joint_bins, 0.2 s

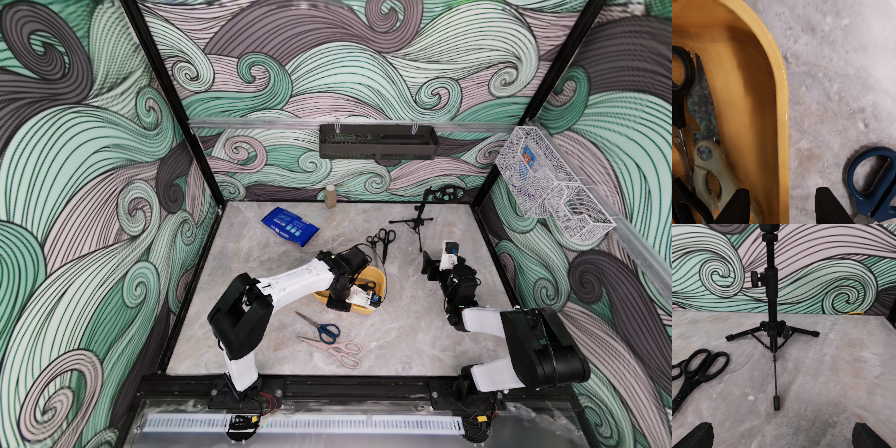R joints 7 85 20 52 7 0, 387 -279 133, 98 -1 -22, -1 -100 3, 77. L joints -47 103 74 -52 6 59, 237 29 77, 5 -19 -98, -96 27 -10, 35. Camera -124 65 893, 64 0 -77, 1 -100 1

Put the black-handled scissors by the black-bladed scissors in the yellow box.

142 133 155 80 137 138 202 133 117 133 112 127 116 115
